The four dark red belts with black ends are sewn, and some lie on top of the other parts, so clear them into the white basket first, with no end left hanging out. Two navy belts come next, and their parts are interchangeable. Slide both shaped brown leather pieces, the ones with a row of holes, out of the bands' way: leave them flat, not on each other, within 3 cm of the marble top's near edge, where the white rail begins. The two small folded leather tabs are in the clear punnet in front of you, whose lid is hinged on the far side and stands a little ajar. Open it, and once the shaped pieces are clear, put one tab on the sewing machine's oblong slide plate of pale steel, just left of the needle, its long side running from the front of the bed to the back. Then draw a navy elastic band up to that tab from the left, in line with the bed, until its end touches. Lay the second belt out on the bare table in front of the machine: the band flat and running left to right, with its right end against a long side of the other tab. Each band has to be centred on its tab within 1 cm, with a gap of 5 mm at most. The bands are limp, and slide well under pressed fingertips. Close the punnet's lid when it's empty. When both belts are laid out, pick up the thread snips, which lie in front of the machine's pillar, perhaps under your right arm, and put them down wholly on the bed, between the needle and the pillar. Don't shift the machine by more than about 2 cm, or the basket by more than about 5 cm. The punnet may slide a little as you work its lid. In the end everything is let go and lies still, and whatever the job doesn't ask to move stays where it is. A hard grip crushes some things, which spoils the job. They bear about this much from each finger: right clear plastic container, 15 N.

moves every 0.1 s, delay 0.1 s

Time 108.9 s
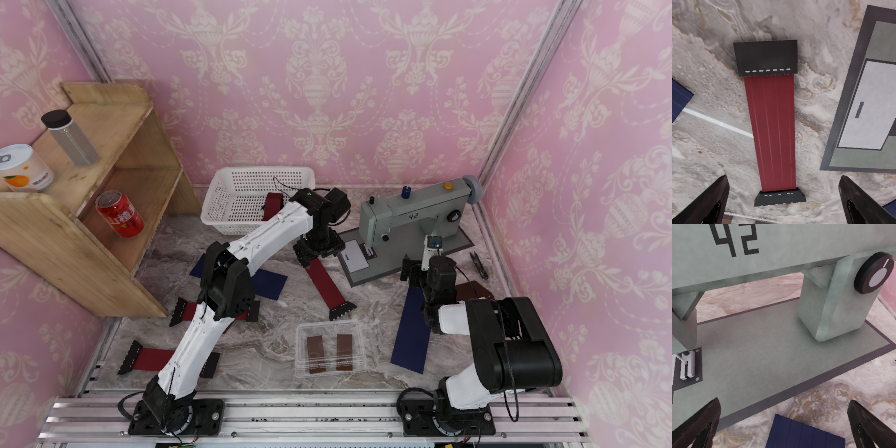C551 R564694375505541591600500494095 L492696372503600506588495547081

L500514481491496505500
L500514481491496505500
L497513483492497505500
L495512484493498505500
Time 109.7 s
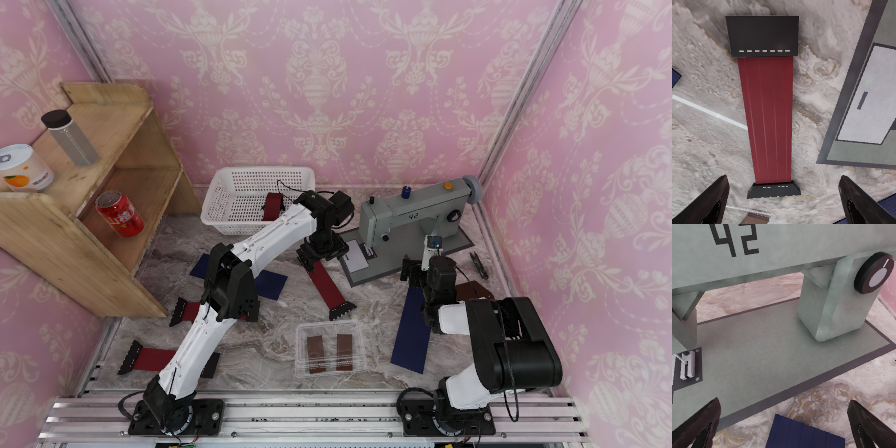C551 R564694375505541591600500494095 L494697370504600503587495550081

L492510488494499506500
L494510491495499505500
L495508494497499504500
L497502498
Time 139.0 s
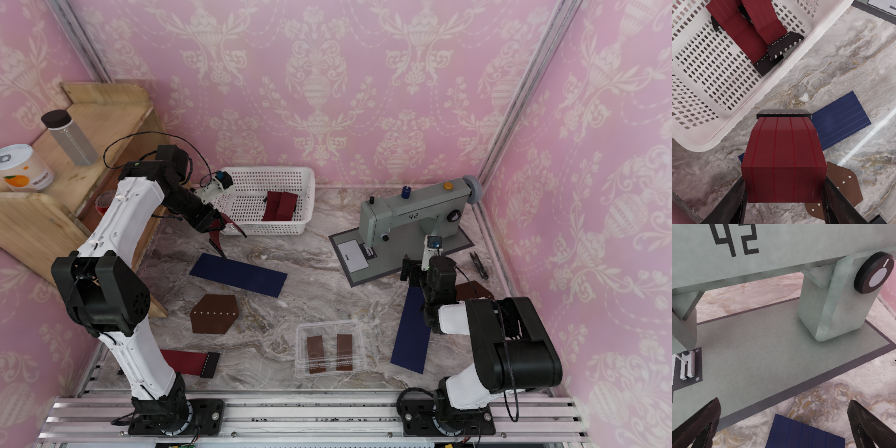C551 R564694375505541591600500494095 L423665386527591531573502432053

L512471545512484493500
L510474548512484494500
L509475550513484495500
L507476552513483496500
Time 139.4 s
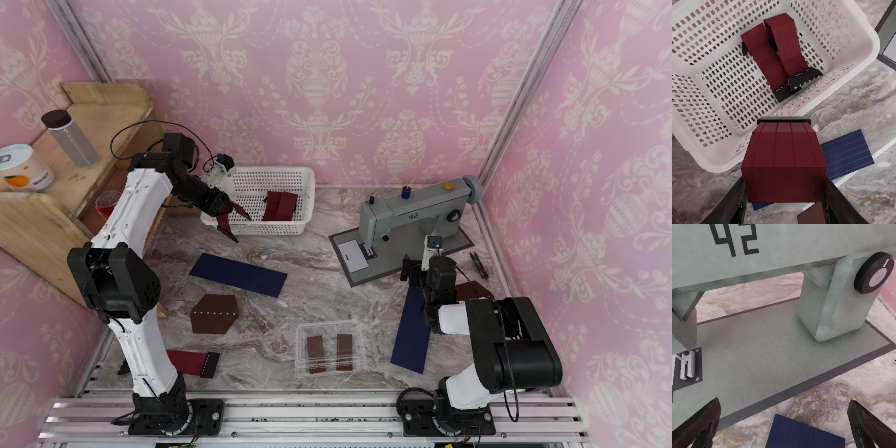C551 R564694375505541591600500494095 L426663400528587541583500444053

L505478538511487497500
L505481539512486498500
L505484540512485498500
L506486549514484498500
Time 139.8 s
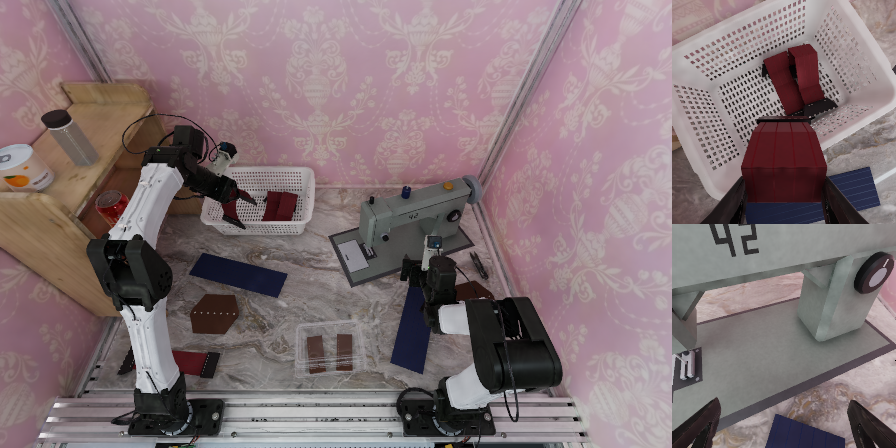C551 R564694375505541591600500494095 L428664411524584548590500456053

L505485540513487499500
L504493536512486499500
L504498533512485500500
L506505538513483500500
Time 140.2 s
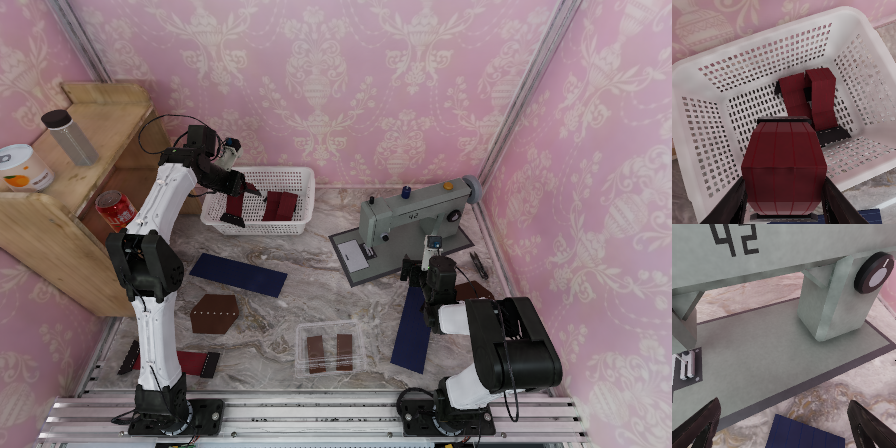C551 R564694375505541591600500494095 L430667421519581556595500468053

L505504530511487500500
L504513523509487500500
L502516517509487500500
L503519515510485500500
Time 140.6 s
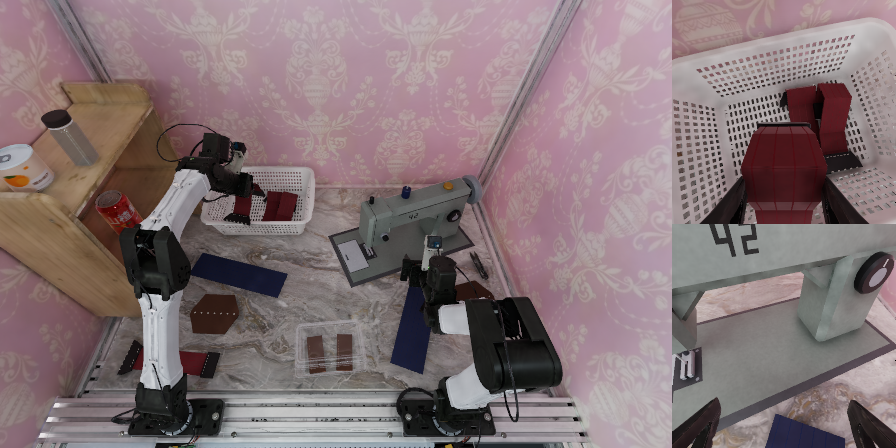C551 R564694375505541591600500494095 L432682425511581557598500481053

L504504515511488500500
L504497521513491499500
L503497527514493499500
L501510527511493500500
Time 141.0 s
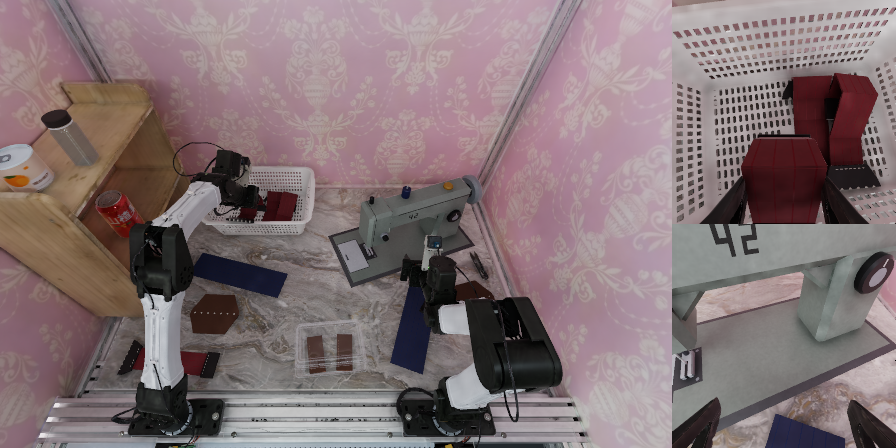C551 R564694375505541591600500494095 L433688427508579560599499488053

L501514521508495500500
L502514519506496501500
L502506518507498501500
L502500520508499502500
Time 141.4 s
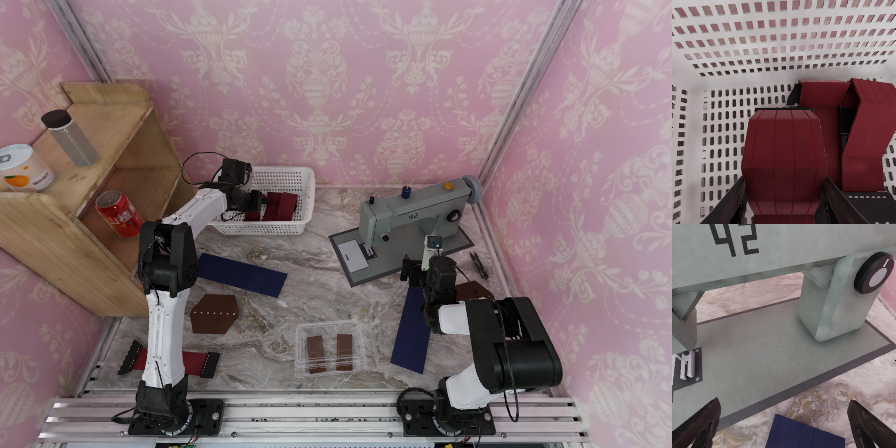C551 R564694375505541591600500494095 L433700430506580560600498492053

L503496520509499502500
L502492519509499502500
L502487519509499502500
L502486517508499502500
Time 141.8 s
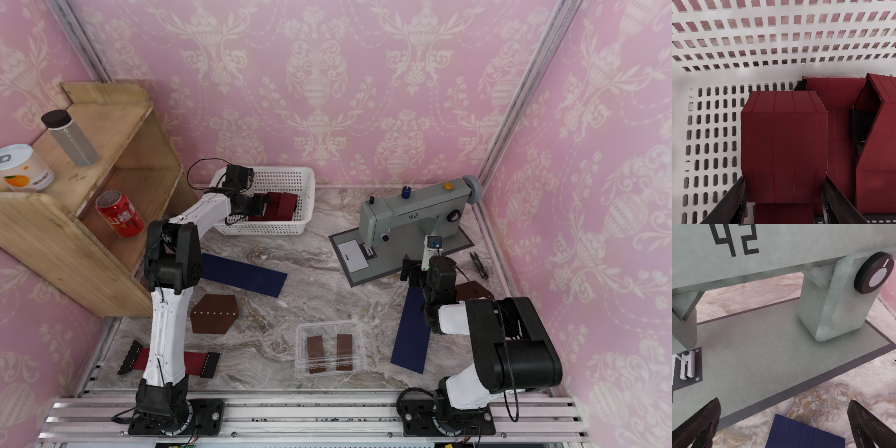C551 R564694375505541591600500494095 L433705433506579561600498492053

L502488516507499502500
L502489515507499502500
L502491514506499502500
L502490512506499502500
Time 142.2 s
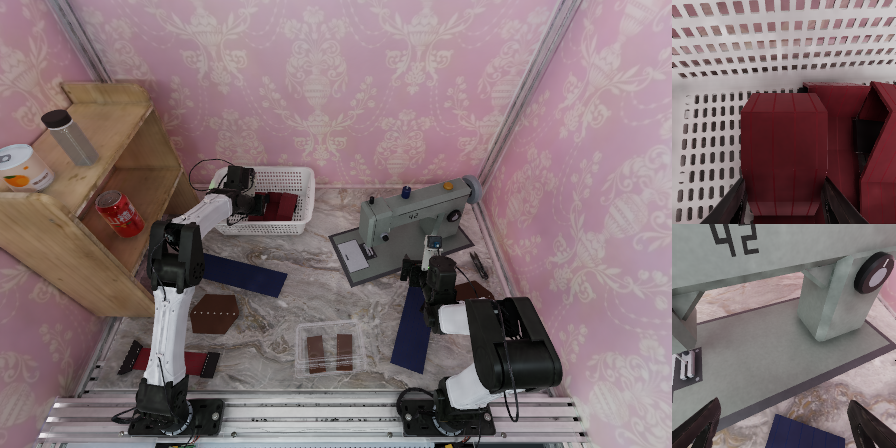C551 R564694375505541591600500494095 L433707434506579562600498492053

L501486511506499502500
L501481511507499502500
L501479512507499502500
L501479512507499502500
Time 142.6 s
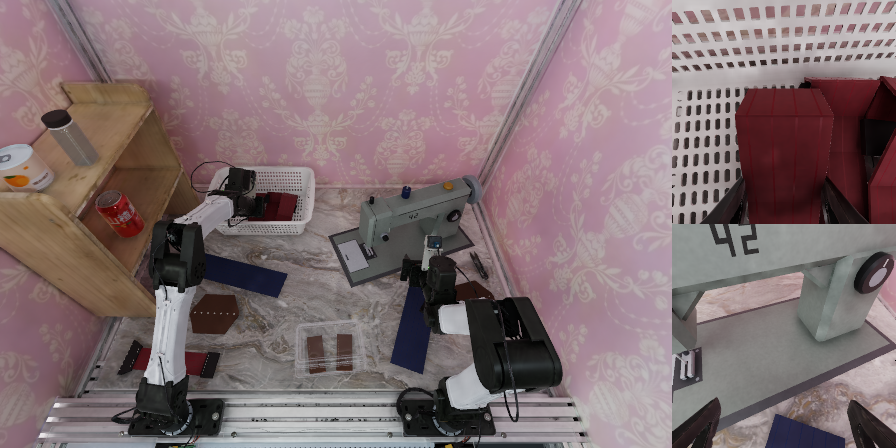C551 R564694375505541591600500494095 L433709434506579561600498492053

L501479512507499502500
L502481510507500501500
L502486507505500501500
L502490504503500501500
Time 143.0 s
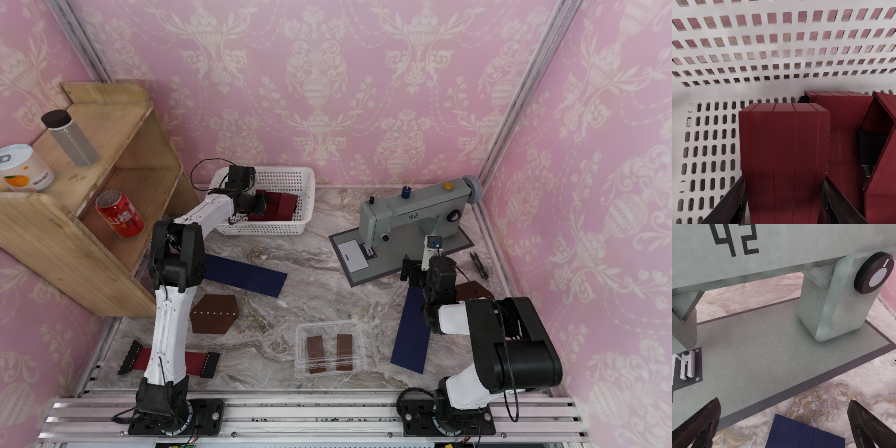C551 R564694375505541591600500494095 L433705437505576564600500493053

L501492502
L501493501
L500495500
L500496500
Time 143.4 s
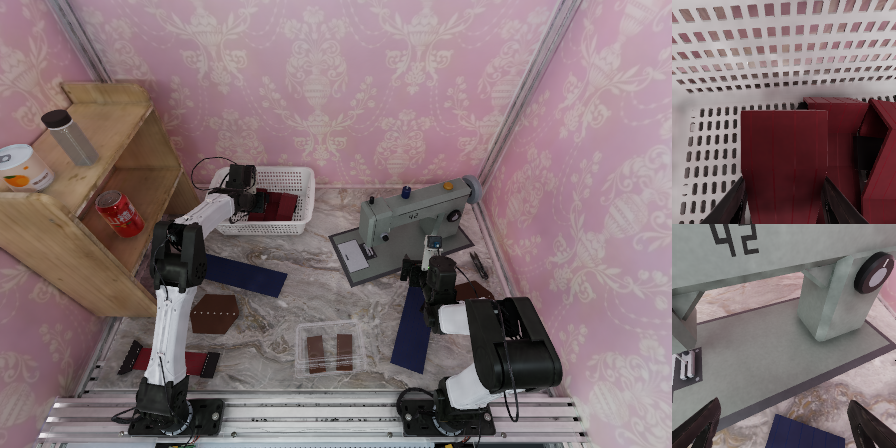C551 R564694375505541591600500494095 L434705437504576565600500493053

L500496500
L500496500
L500496500
L500496500
L500497500
L500497500
L500497500
L500497500
L500497500
L500497500500500499529
L500497500500500499529
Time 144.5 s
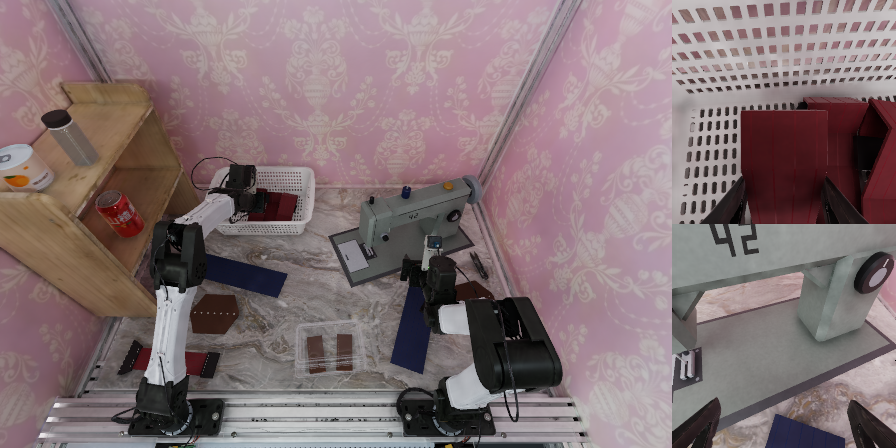C551 R564694375505541591600500494095 L434705437504576565600501493064

L500497500501500499518
L500498499
hold
hold
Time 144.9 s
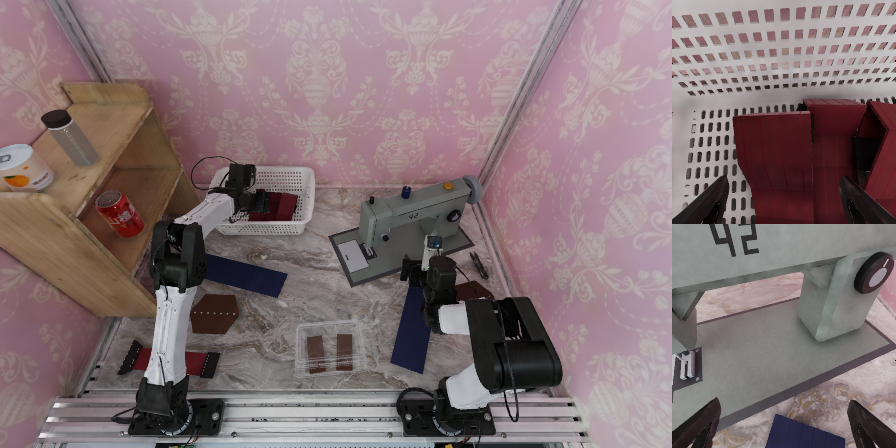C551 R564694375505541591600500494095 L434703438504575566600501493081

L499487490
L498475480
L497462471498496500500
L497452467497493500500
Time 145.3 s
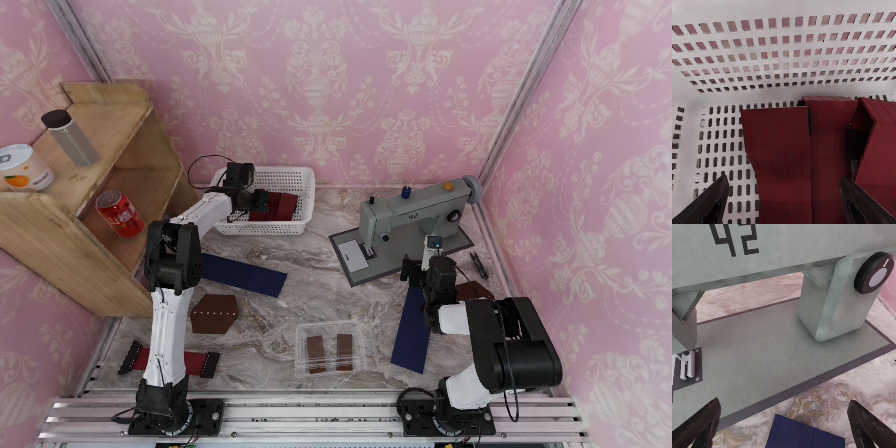C551 R564694375505541591600500494095 L433696433504575566600500493081

L496465461495488500500
L495486453491484500500
L493507452489482500500
L491518452488481500500
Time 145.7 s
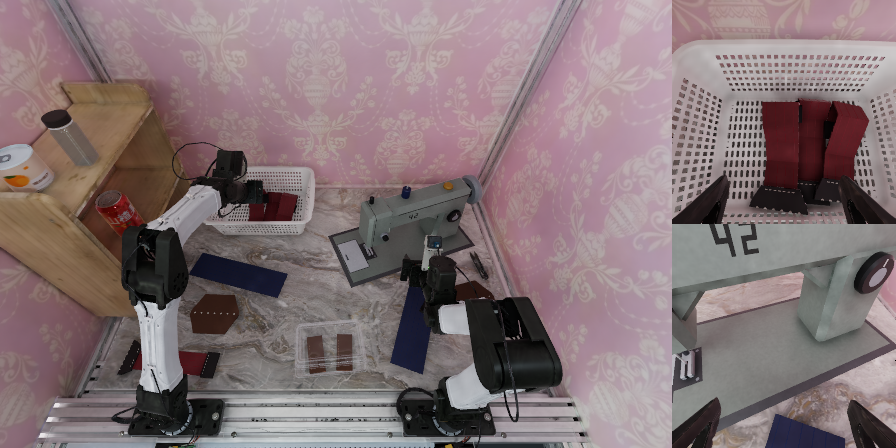C551 R564694375505541591600500494095 L433681422499575567600498504081

L488518452489481500500
L487514450491481500500
L489509463494485500500
L489508464495485500500
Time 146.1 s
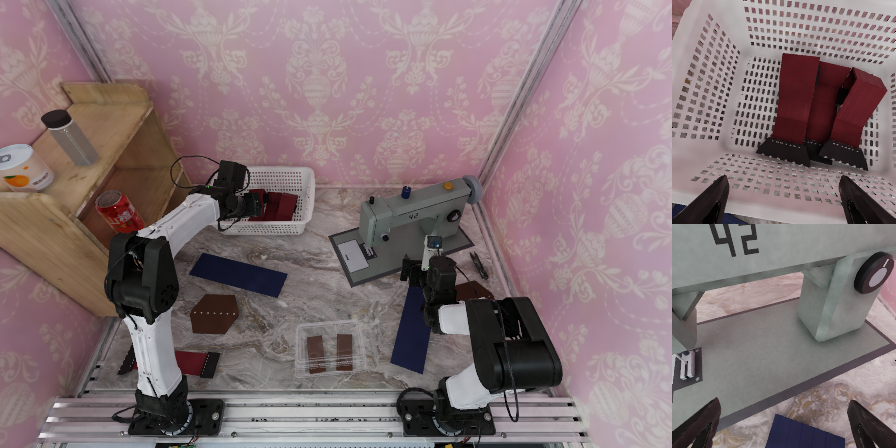C551 R564694375505541591600500494095 L431682407490580560598498520081

L489510462494484500500
L488515452492483500500
L490513463493486501500
L489513462494486501500
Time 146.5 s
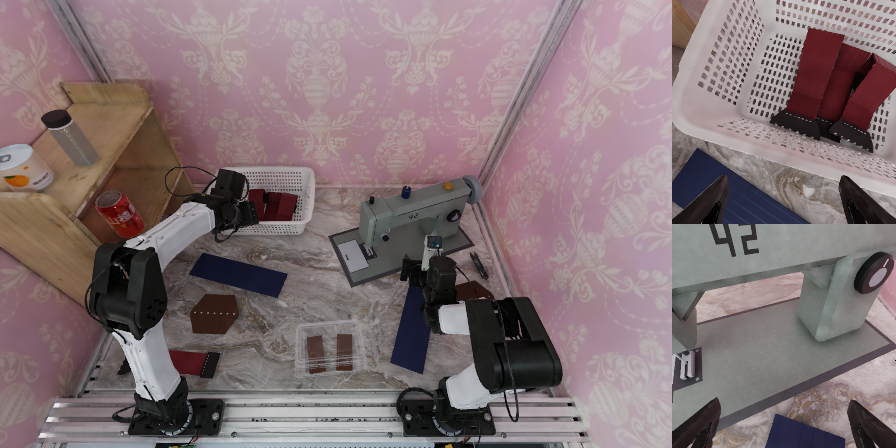C551 R564694375505541591600500494095 L429683397485582556595497531081

L488514460494485501500
L487517450492483500500
L489513462493486501500
L489513462494486501500
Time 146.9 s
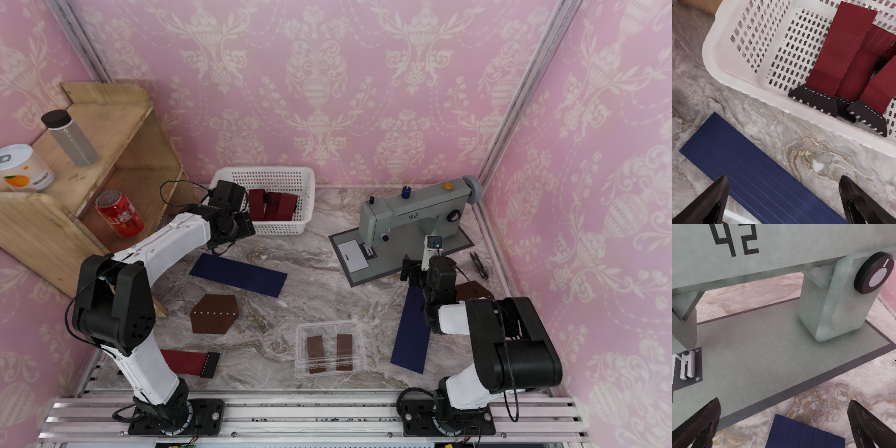C551 R564694375505541591600500494095 L428683386480584551591495542081

L488515458493485501500
L486519448491483500500
L488515460493486501500
L488514460493486501500
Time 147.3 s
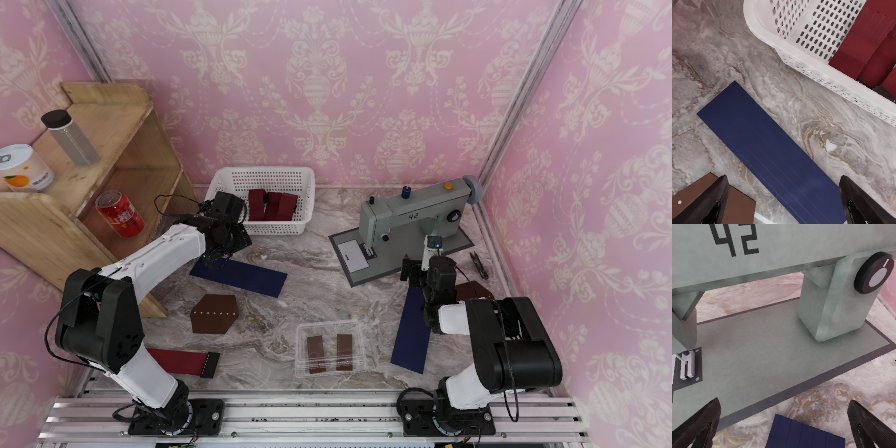C551 R564694375505541591600500494095 L426685375477586546585494553081

L488516457493485501500
L487519448492484501500
L489515458493487502500
L488514459493486502500
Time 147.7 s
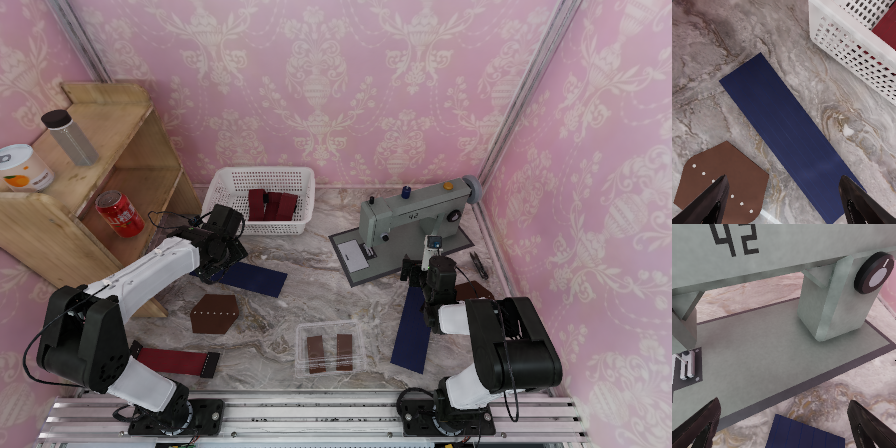C551 R564694375505541591600500494095 L424686364475587542578492562081

L487515457493485502500
L486518447491483502500
L487515457492487503500
L485514457492486502500
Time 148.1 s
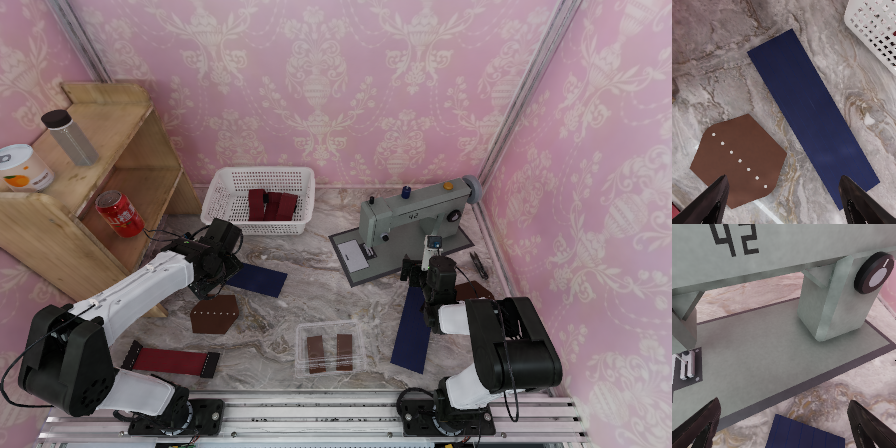C551 R564694375505541591600500494095 L423688353474589537570491571081

L483515455492485502500
L482517447491483502500
L485514456491487502500
L482514457491486502500
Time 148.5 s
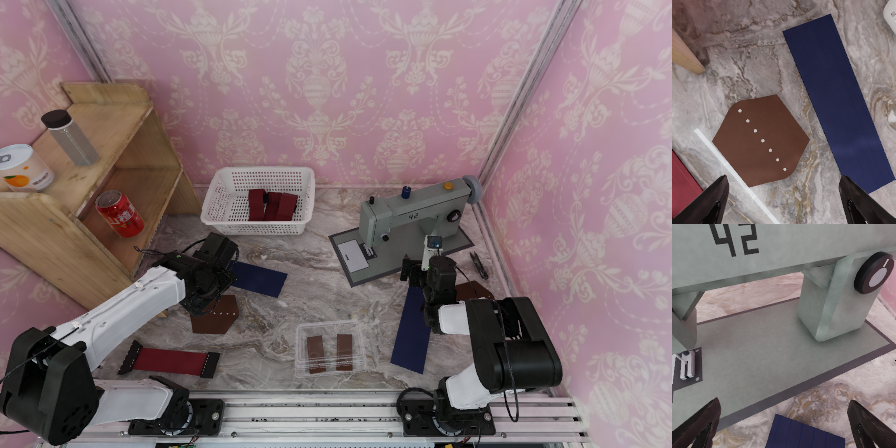C551 R564694375505541591600500494095 L421689342472590533560489580081

L479516454490485501500
L476518447489483500500
L471518447488482498500
L467518449487480497500
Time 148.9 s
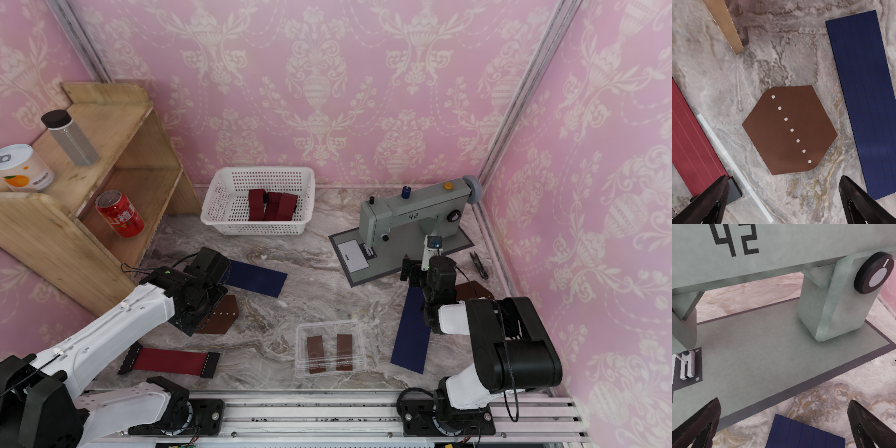C551 R564694375505541591600500494095 L414692331472592527545488588081

L468518454487482497500
L469518456486484496500
L471518459486486496500
L473517462485488496500
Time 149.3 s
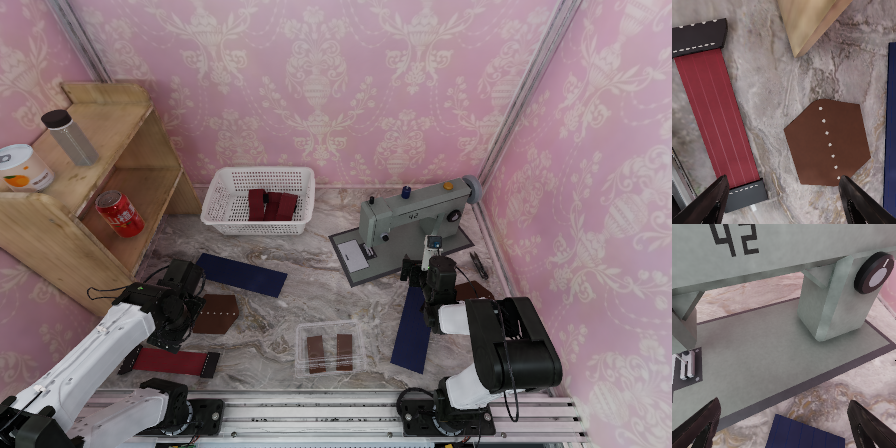C551 R564694375505541591600500494095 L405694323474594519527488596081

L483515469486494497500
L488513472486496497500
L490513474487497496500
L489513474488496497500
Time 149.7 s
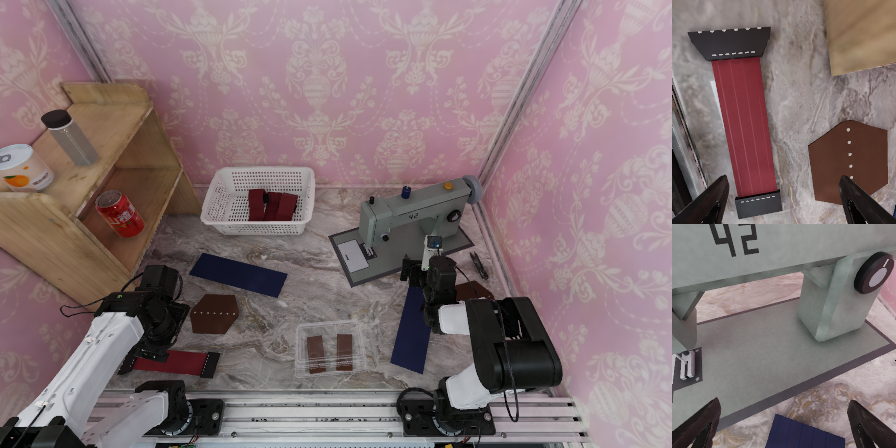C551 R564694375505541591600500494095 L399696319476596513517491598081

L491513475488497497500
L494512477488498497500
L495511478489498497500
L496511478489498497500
